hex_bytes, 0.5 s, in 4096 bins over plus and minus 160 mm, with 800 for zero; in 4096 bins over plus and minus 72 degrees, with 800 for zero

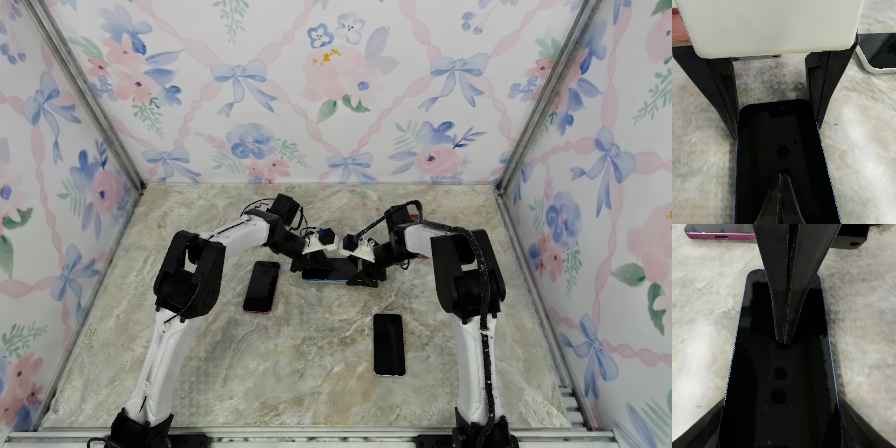R 43 859 539, -77 64 1, 2 0 100, 74. L -20 843 544, 79 60 -13, -15 -1 -99, 0. Camera 872, 0 78 63, 100 0 0

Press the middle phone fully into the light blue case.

8008008008008008004787DF7FD81B7F68187FBFFF
